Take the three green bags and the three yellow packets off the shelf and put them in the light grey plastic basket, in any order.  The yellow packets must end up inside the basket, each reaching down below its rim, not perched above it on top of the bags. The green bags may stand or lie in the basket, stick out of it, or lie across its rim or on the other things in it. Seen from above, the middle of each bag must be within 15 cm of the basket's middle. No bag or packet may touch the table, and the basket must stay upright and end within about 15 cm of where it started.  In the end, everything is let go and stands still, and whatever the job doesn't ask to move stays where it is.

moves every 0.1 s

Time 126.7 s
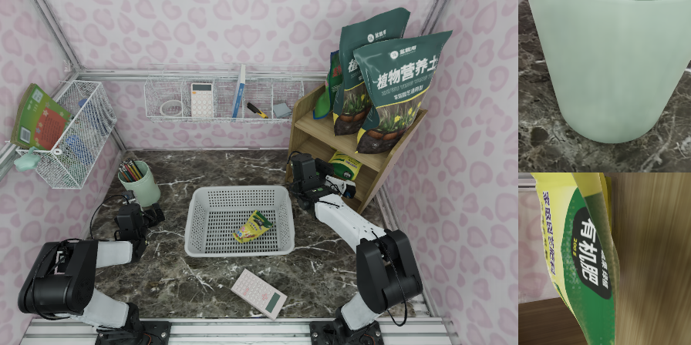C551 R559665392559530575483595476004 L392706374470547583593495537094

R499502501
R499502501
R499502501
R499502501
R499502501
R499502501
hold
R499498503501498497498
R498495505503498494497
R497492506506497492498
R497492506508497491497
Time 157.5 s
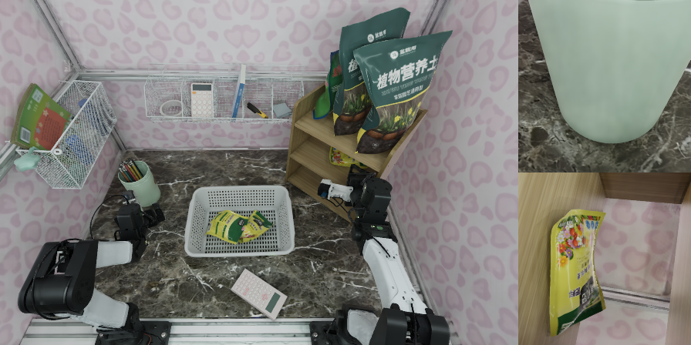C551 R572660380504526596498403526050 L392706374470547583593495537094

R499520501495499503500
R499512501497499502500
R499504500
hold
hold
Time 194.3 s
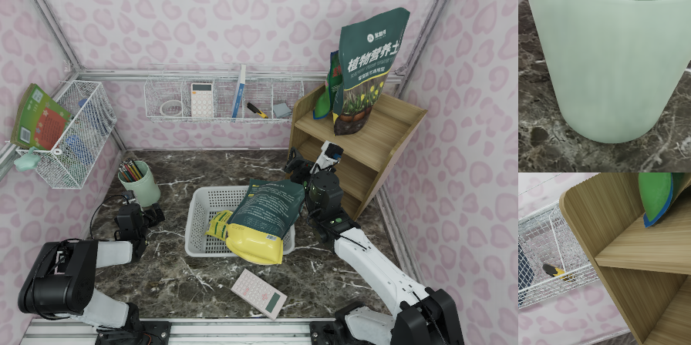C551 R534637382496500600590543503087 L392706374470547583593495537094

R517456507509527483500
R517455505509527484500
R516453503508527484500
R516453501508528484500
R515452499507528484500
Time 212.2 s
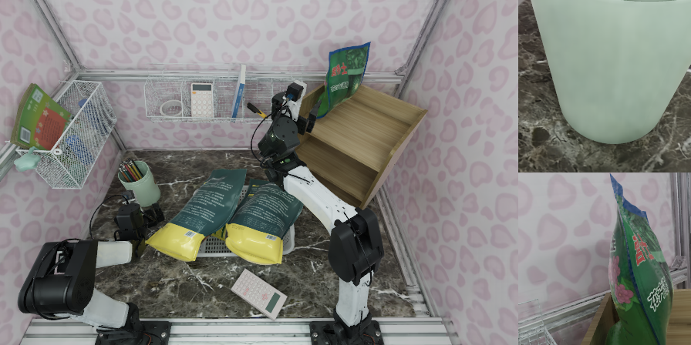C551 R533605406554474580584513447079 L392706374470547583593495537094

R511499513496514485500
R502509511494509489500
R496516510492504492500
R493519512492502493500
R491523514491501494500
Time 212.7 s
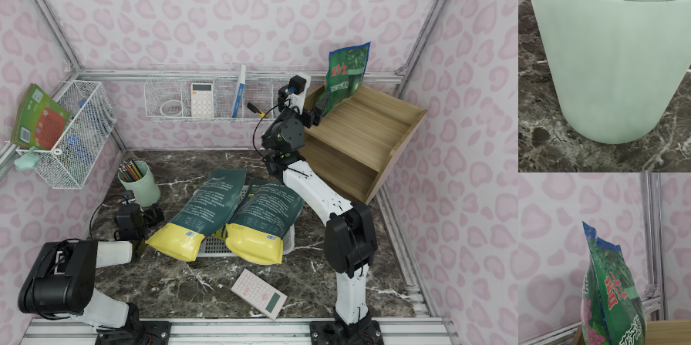C551 R537600405560468573579509439079 L392706374470547583593495537094

R491524515490501494500
R491523514491501495500
R493518511493500496500
R496510506496500498500
R498503501
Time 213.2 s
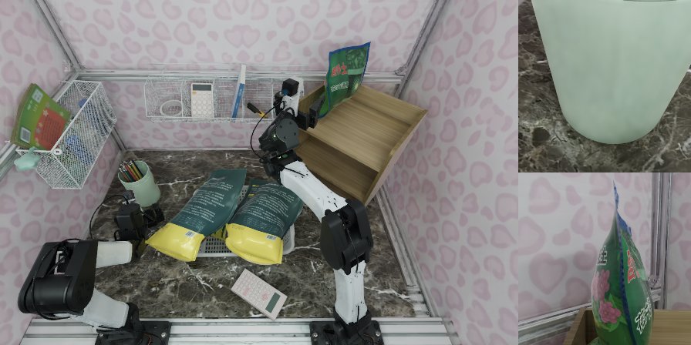C551 R535606409559471575579501438079 L392706374470547583593495537094

hold
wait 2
L492500496
L486499494
L484499492
L490498494
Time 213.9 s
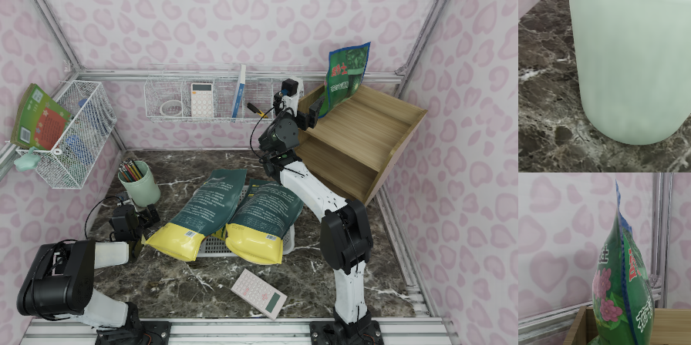C551 R535606409559471575579500438079 L387706373467548581592496540094

L495497495501504500500
L496498496501504500500
L495498495501503500500
L495496497501503500500
L496494497502504500500
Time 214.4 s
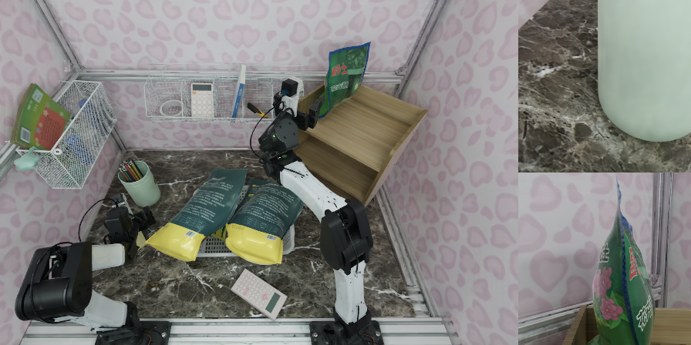C551 R535606409559471575579500438079 L384707371467548581592496540094

L495494497502504500500
L497496497501504500500
L500497498501504500500
L503498499501503500500
L503498499501503500500
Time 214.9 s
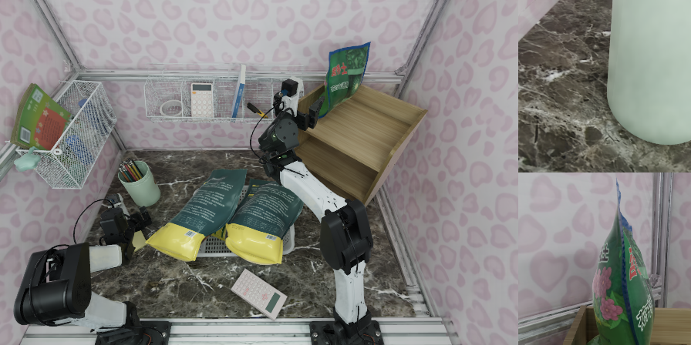C551 R535606409559471575579500438079 L382706370468548582592495539094

L503498499
L503497500
L502497500
L501497501
hold
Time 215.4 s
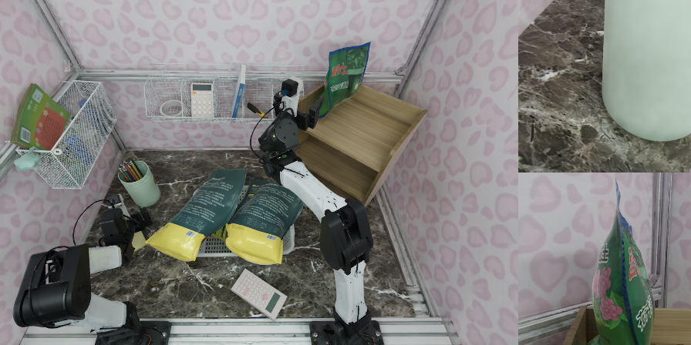C551 R535606409559471575579500438079 L383706370470548583593495537094

hold
hold
hold
hold
hold
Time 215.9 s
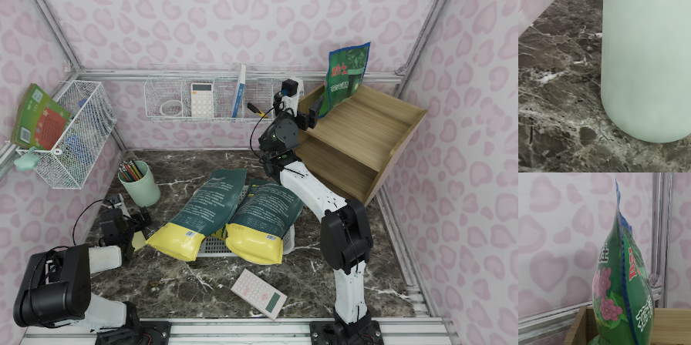C551 R535606409559471575579500438079 L383705370470547583593495537094

hold
hold
R507503507501502499500
R513506513502504498500
R522506524502506498500
R528507534502508497500
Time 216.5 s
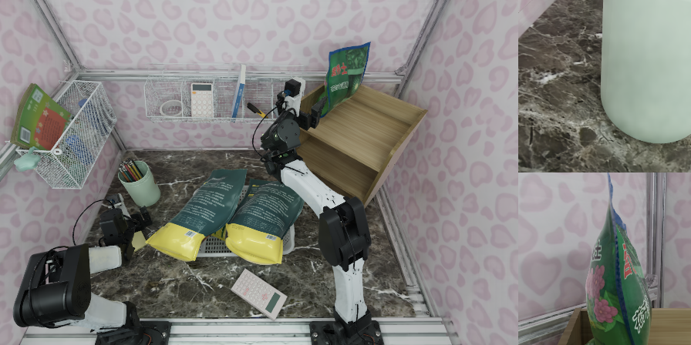C551 R539608412562470572576502435079 L383705370470547583593495537094

R527503534502507496500
R524496530501503496500
R519490526501500496500
R515487524500498497500
R511490523500498497500
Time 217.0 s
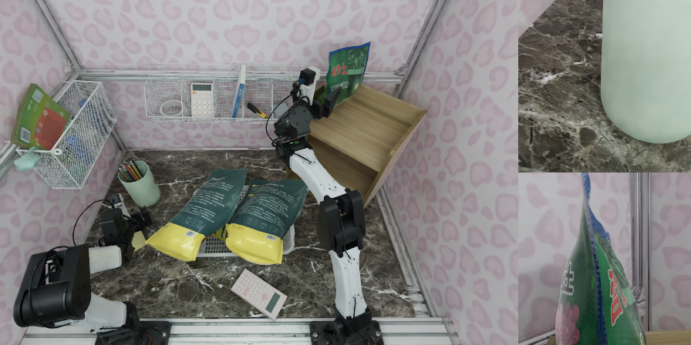C551 R550605421567467567571504430079 L383705370470547583593495537094

R507497523498497497500
R505502522497497497500
R504504521497498497500
R505502518498498498500
R505501516498498498500
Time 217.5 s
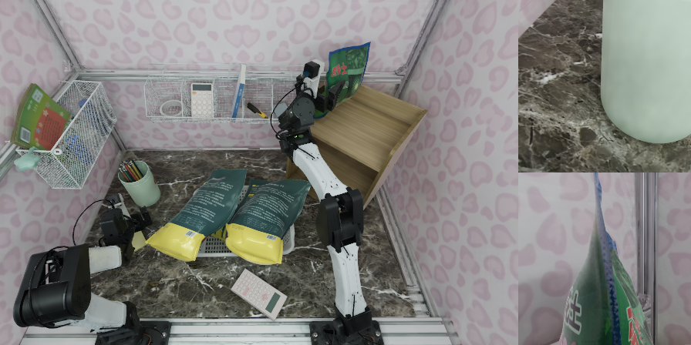C551 R552603425566467567572503431079 L383705370470547583593495537094

R505501515498498498500
R505500515499498498500
R504502514
R502504513498498498460
R500505511498498498460
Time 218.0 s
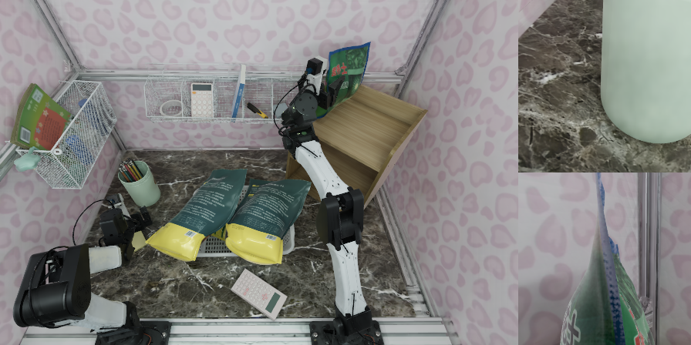C551 R554602427566467568572502431052 L383705370470547583593495537094

R500504509499498498460
R499505509499498498460
R499505509499499498461
R498505509499498498461
R497505508499498498461
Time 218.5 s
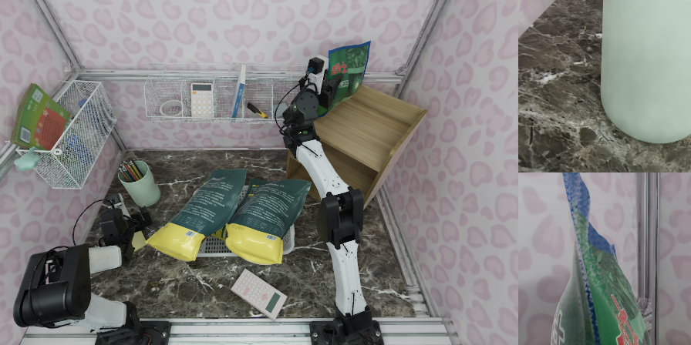C551 R555602428566467567572502430041 L383705370470547583593495537094

R496504506499498498490
R497504504
R497504504
R497504504
R497504503
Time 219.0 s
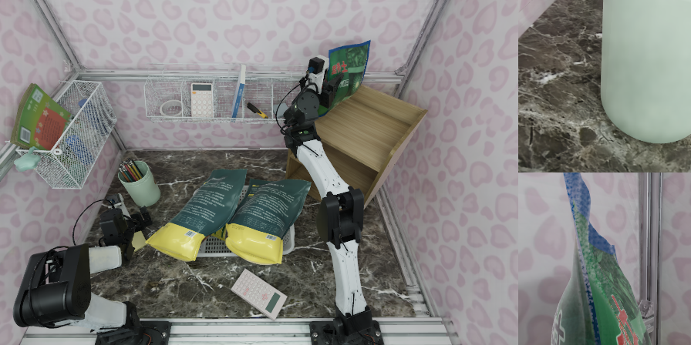C551 R556602429565466568572502431041 L383705370470547583593495537094

R497504503
R497504503
R498504502
R498504502
R498504502
R498504502
R498504502
R498504502
R498504502
R498504502
R498504502
R496493496499498500490
R494483490499496500490
R491472476500491501490
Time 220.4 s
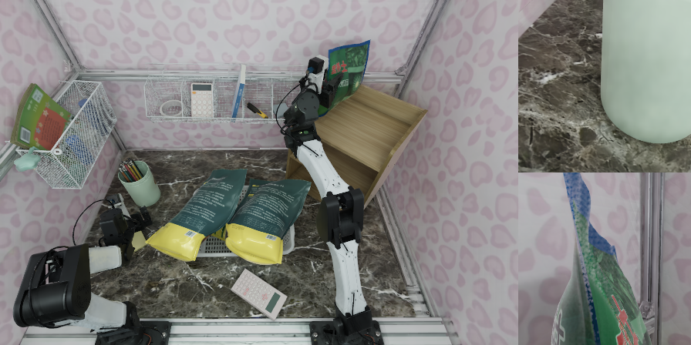C551 R555602429564466569573501432041 L383705370470547583593495537094

R488462461501486501490
R488446455507482502490
R490429453514480504490
R497431461516486505490
R500433463518489506490
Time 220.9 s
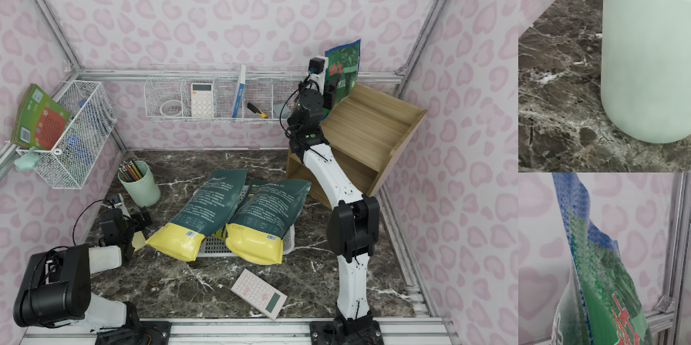C551 R552601425553472580582494443041 L383705370470547583593495537094

R500434463520491506490
R500434462520492506490
R500434462521492506490
R501434462521493506490
R501435463521493506490
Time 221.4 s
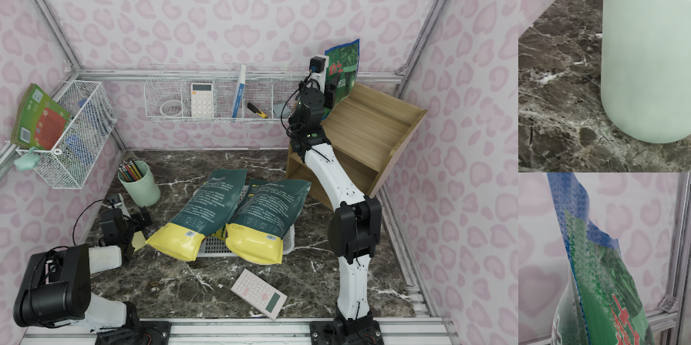C551 R552600425551473582584494445041 L383705370470547583593495537094

R502437464521494506490
R497430464525489508490
R492427468527485510490
R486436475527481512490
R481450484524480513463
